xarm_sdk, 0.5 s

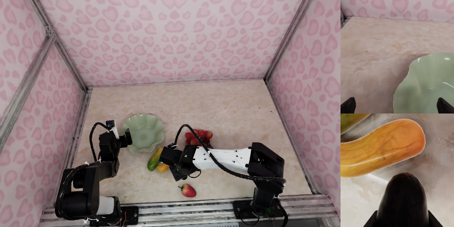R 164 10 55, 18 7 -98, 43 -90 1, 50. L 367 307 91, 91 1 -41, 4 -100 5, 93. Camera -136 47 949, 57 0 -82, -4 -100 -3
right.set_servo_cartesian([163.9, 10.4, 55.4, 179.2, -11.3, 25.4])
right.set_gripper_position(456)
left.set_servo_cartesian([367.1, 306.8, 90.8, 172.9, -65.5, 8.6])
left.set_gripper_position(850)

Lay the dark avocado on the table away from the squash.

right.set_servo_cartesian([219.0, -122.3, 93.1, 179.5, -11.9, 15.9])
right.set_gripper_position(409)
left.set_servo_cartesian([325.1, 176.9, 115.4, 170.3, -48.5, 13.3])
